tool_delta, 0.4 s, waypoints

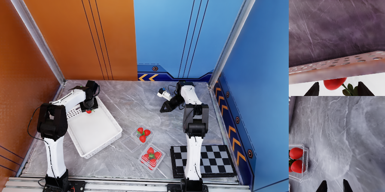R 107 840 576, -63 77 -3, 54 47 70, 23. L -371 869 611, -25 94 23, 90 14 42, 54. Camera 920, -1 77 64, 100 1 0

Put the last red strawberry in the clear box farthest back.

R500500500500500500499 L500494525510499494500
